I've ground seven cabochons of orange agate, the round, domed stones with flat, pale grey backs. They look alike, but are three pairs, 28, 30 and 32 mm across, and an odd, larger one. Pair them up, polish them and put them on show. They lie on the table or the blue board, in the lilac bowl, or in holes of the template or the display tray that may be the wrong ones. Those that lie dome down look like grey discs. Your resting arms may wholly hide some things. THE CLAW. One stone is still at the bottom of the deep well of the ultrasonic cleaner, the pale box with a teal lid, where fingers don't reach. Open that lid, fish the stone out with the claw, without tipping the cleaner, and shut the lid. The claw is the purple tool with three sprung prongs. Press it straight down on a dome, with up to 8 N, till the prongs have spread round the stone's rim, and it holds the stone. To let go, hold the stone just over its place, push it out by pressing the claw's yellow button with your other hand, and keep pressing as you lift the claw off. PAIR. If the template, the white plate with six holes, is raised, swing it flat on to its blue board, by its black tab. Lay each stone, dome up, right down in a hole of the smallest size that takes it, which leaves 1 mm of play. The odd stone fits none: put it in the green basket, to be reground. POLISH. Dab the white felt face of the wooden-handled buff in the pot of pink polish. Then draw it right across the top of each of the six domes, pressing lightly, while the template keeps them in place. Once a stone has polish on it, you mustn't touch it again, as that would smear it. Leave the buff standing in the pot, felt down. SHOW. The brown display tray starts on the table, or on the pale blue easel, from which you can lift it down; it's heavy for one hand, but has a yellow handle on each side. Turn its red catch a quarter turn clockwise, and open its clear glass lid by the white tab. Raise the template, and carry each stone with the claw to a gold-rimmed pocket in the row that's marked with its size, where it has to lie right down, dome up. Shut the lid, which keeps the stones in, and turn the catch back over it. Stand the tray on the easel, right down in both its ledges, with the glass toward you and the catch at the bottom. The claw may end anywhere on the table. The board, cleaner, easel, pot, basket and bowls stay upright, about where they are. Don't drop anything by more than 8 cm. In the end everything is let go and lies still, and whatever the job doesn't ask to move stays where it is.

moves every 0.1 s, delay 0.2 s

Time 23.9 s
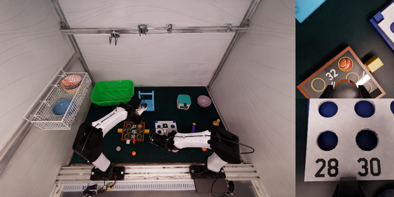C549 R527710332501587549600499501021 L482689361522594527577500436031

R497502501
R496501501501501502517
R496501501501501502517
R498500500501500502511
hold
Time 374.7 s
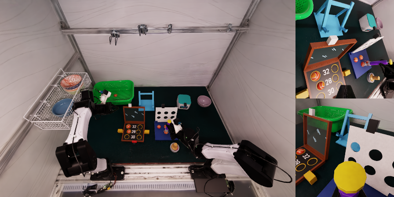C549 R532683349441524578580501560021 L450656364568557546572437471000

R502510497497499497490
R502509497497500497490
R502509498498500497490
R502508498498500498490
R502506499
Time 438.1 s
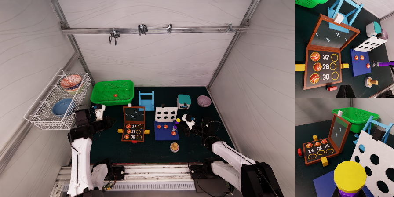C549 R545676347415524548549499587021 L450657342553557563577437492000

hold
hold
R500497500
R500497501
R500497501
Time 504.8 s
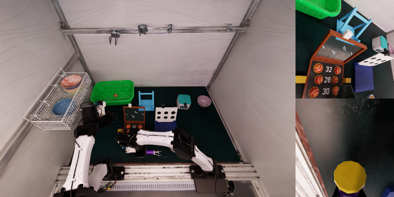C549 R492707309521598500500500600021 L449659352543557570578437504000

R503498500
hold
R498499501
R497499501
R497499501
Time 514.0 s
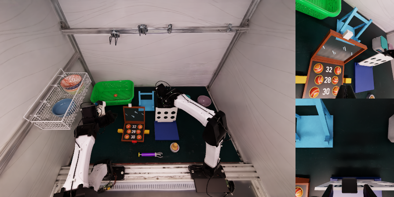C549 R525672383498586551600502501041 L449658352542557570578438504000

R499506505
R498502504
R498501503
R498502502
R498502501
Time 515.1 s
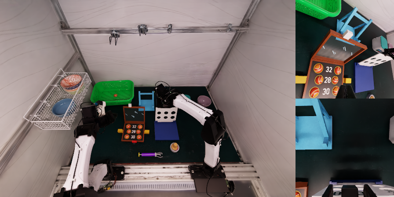C549 R525674385498586551600502501041 L449658352542557570578438504000

R500503499
R501502499
R501502498
R500502498500500500495
R500502499500500500495
R499499500500500501495
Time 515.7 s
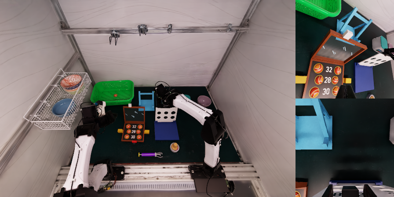C549 R525675385499586551600501501040 L449658352542557570578438504000

R499497500501500501495
R499497500501500501495
R499497500500500501495
R500498499500500501495
R500498499500500500495
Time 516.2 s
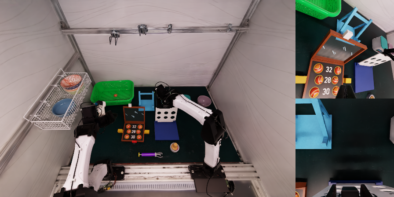C549 R525675385498586551600501501032 L449658352542557570578438504000

R500498499500500500495
R500498500500500500495
R500498500500500500495
R500498500500500500495
R500498499500500500495
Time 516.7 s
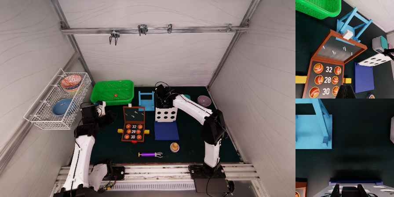C549 R525675385498586550600501501023 L449658352542557570578438504000

R500498500500500500495
R500498500500500500495
R500498500500500500495
R500498500500500500508
R501497490499501500500
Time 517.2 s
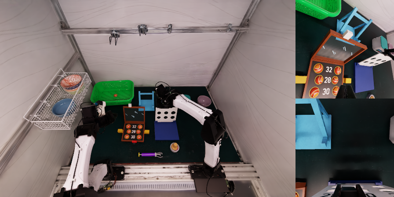C549 R526675385499586550600501501020 L449658352542557570578438504000

R502496479497502500500
R503495466496503500500
R502493454495503501500
R501496445494503502500
R501499444494503502500
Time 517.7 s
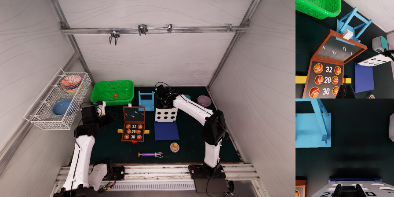C549 R526674381499587550600501501021 L449658352542557570578438504000

R500505446494503502500
R499509447494503503500
R497514448494502503500
R496519449494501504500
R495524452494501504500
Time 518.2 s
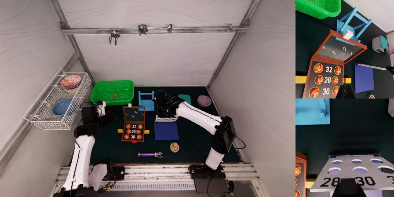C549 R526675361499590544600501499021 L449658352542557570578438504000

R494528454494501504500
R492532459494501505500
R490536462494501506500
R490527475495501506500
R488530478495501506500
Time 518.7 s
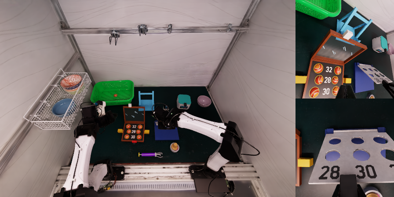C549 R526683346500592540600501500021 L449658352542557570578438504000

R487533480496500507500
R487530482496500507500
R486534485496500507500
R485534487497500507500
R486532489498500507500
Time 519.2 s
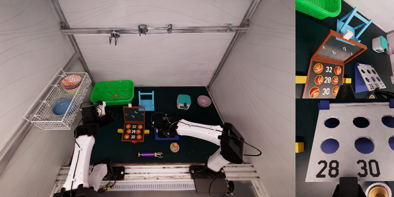C549 R526694337499594534600501500021 L449658352542557570578438504000

R487533492497500506500
R488530495497500505500
R488529495498500505500
R488522497499500505500
R490518499500501505500
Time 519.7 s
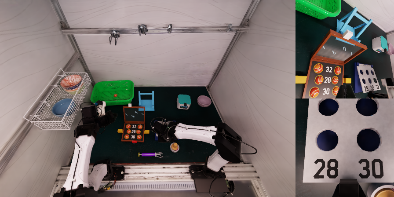C549 R527705333499596528600501501020 L449658352542557570578438504000

R491516500500501504500
R492518499499501504500
R493518499499501503500
R493516500500500503500
R495515500500501503500
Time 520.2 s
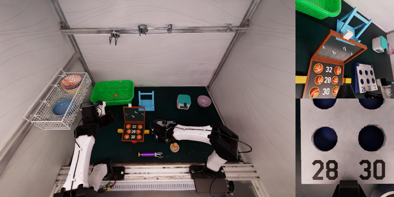C549 R527709332499596527600500501020 L449658352542557570578438504000

R496515499499501502500
R497514499
R498512499
R498511499499501501500
R498510499500501501518
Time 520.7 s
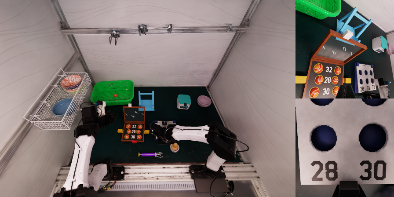C549 R527711332500596526600500501020 L449658352542557570578438504000

R498509499500501501518
R500508499499501501511
R503508497
R505508496
R505507496
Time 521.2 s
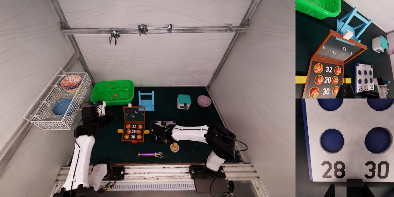C549 R525712332497596527600503501037 L449658352542557570578438504000

R504504498
R502501500
hold
hold
R501489497 L505503509498502507514
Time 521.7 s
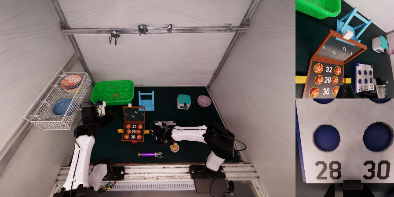C549 R526714332498597526600502500037 L449658352542557570578438504000

R501479495 L509506518496503514512
R501469494 L514507530496505521521
R497458494 L512511537495503525512
R495463497502499502500 L503510527497500520507
R497460497 L501506526499499519512
R501457496 L501505528500500519512
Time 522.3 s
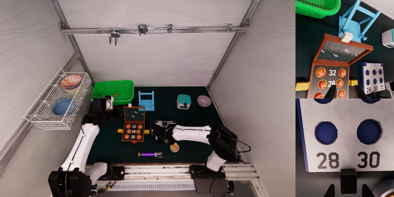C549 R526708330499597525600501500037 L456662361537569563588452502023

R501455496 L505506529499501518507
R501464497 L507510530497502520506
R504478497 L506509529497502521505
R505488497 L504506524498502518500
R503490498 L502508518497502518500
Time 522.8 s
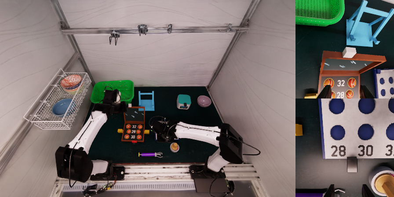C549 R525697330498597525600502500037 L459664373523576560596471500038

R500489499 L500510512495501518500
R499489500 L502509512495502517500
R499489501502499502500 L501509507495501514500
R498491502502499502500 L498511502496501511500
R498494502 L498511500497500509500
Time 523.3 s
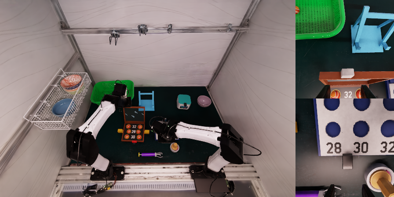C549 R526696329500597524600500500037 L462666382511580558599488497039

R499498502 L501511500497500507500
L503511501497501506500
L502509501497501505500
L502507501498500504500
L502507501499500503500
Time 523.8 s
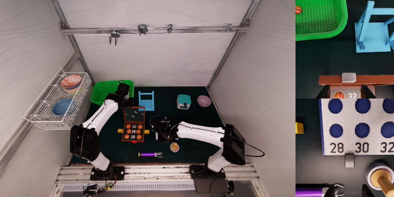C549 R526694329498597525600502500037 L463669384506582556600495497039

L502506500499500503500
L502506500499500503500
L501505499499500503500
L501505499
L501505499
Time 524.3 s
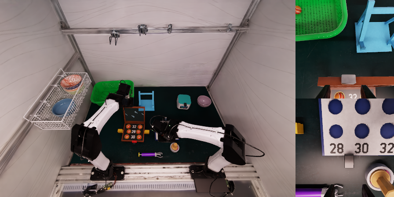C549 R526694329498597526600502501037 L463669384505583556600496497039

L501505499
L501505499
L499504500
L499502500
L499502499
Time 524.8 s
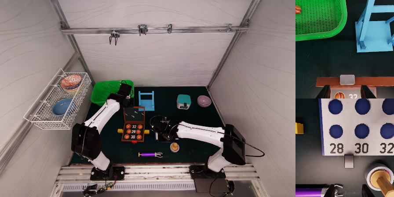C549 R526694329498597526600502501037 L464670384504583556600498497039

hold
hold
L501506501496500501500
L502510502494500501500
L502512503493500502500
L502508501494500501500
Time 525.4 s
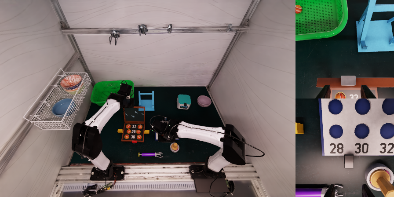C549 R526694329498597526600502501037 L464672385503584554600499497039

L501504500496500501500
L500503501
L500504502
L500504502
L500503503
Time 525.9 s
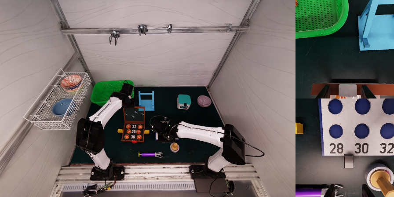C549 R526694329498597526600502501037 L464676386501587550600500497039

L499502504
L499501503
L500500503
L501499502
L500499502
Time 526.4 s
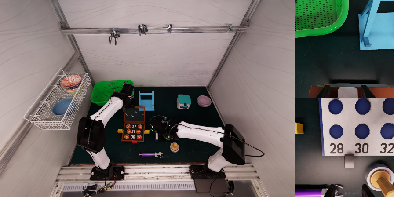C549 R526694329498597526600502501037 L464677386501587549600501497039

hold
hold
hold
hold
L501499501
L501498501
L501498501
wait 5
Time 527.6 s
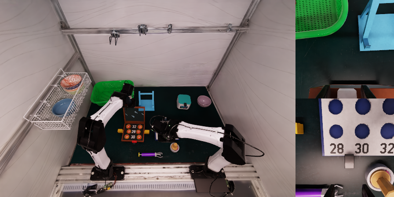C549 R526694329498597526600502501037 L464677387501587549600500497039

L500500500500499500495
L500500500500499500495
L500500500500499500495
L500501499500499500495
L499501499500499500495
L499500500500499500495
L500501499500500500495
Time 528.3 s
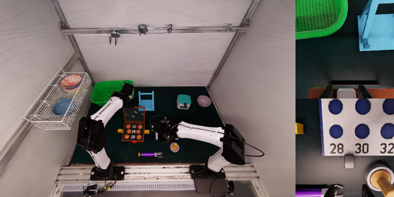C549 R526694329498597526600502501037 L465677387501587549600500497031

L499500499500500500495
L499500499500500500495
L499501499500500500495
L500501499500500500495
L499501499500499500495
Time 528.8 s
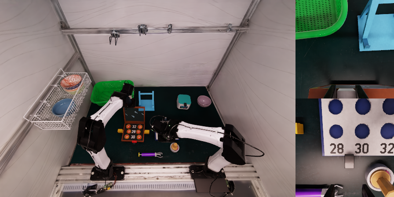C549 R526694329498597526600502501037 L465677387502587549600500496023

L499501499500499500495
L499500500500499500495
L498497492501499500508
L498494484502498500500
L498492473504498500500
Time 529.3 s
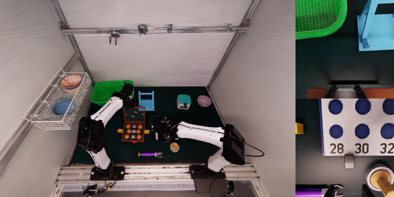C549 R526694329498597526600502501037 L465677387502587549600500496022

L497490464503498500500
L495492457502497500500
L495494455502497500500
L495498454502497500500
L495502454502497500500
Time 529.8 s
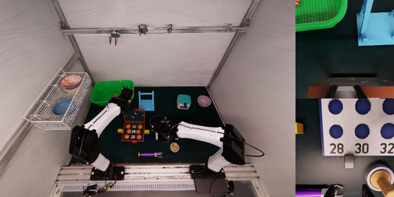C549 R526694329498597526600502501037 L464674376502583556600500497022

L495506455502497500500
L495510457502496500500
L495514458502496499500
L495517459502496499500
L495521461502496499500
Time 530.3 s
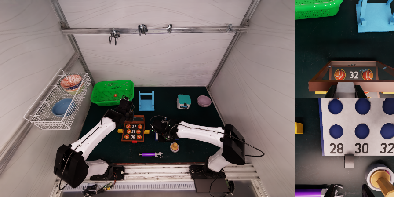C549 R526694329498597526600502501037 L464674361501579561600500498022

L495523462502495499500
L496527465502495499500
L496529467502495498500
L497532471502496498500
L499535473502497498500
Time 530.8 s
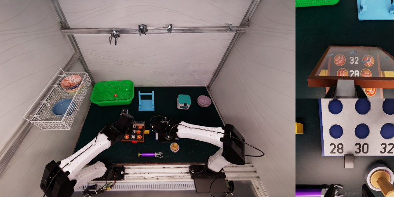C549 R526694329498597526600502501037 L463681346501574567600499500022

L501538476502498498500
L502539479502499497500
L505538484503499496500
L508534490506499494500
L510528496507499493500
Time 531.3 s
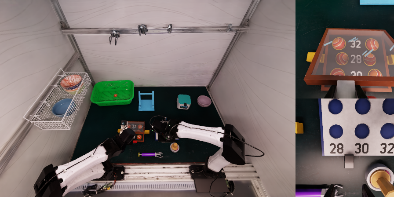C549 R526694329498597526600502501037 L463697334502572569600498499022

L511523500508498493500
L511512504507498492500
L510507504506499493500
L508505504505499494500
L507505503504500495500
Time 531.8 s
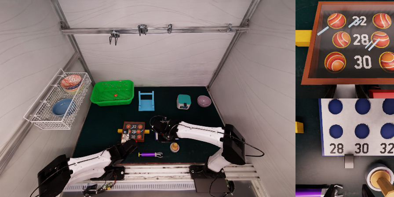C549 R526694329498597526600502501037 L463710330502571570600500498022

L507504503504500495500
L506502502503500496500
L504503501501500498500
L503504499
L503505499500501499500
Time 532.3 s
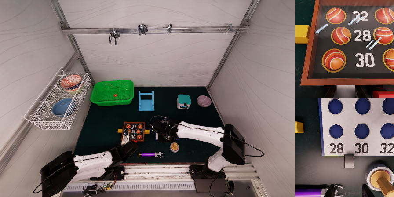C549 R526694329498597526600502501037 L463713330502569572600499498022

L503505499
L502506497498501499500
L501507496497502500500
L501507496497502499514
L501507496497502499512
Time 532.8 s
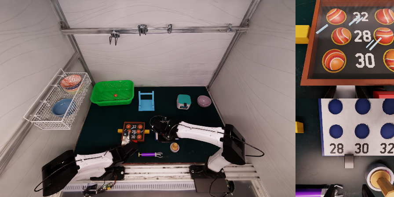C549 R526694329498597526600502501037 L463713330501568573600500498022

L501505496497501500507
L500504497
L499503498
L500502498
hold
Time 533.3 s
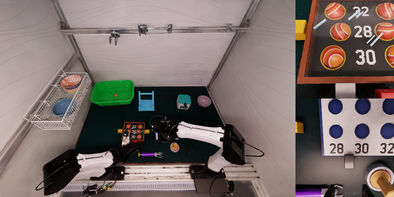C549 R526694329498597526600502501037 L463715329502570571600500497034

hold
hold
hold
L499489493
L499478488
L500466484500503502500
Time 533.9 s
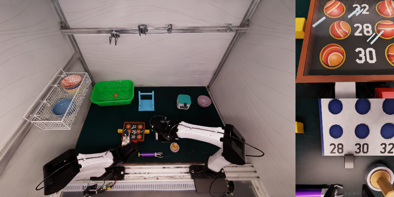C549 R526694329498597526600502501037 L463715329502571570600500497034

L495461483499504506500
L493474488496510511500
L491486494494515515500
L491498498493520518500
L498499499492526518500
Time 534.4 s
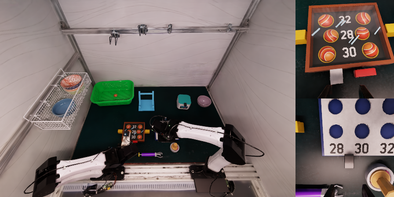C549 R526694329498597526600502501037 L466702324509572569599499487034

L508494500492529515500
L514491502493531513500
L516491502493532512500
L516492502493533512500
L516491502493533511500
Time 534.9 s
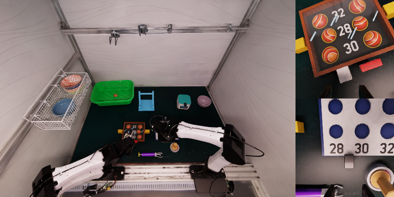C549 R526694329498597526600502501037 L465702325511580559592514464034

L517490503494533510500
L516490503494532510500
L516491502494532510500
L515491502494531510500
L514492502494531510500
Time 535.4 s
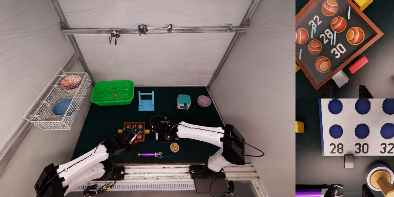C549 R526694329498597526600502501037 L469700326517588545572520434034

L512492502494531510500
L511491502494530510500
L510492501493530510500
L509493501493530510500
L508494500493530510500
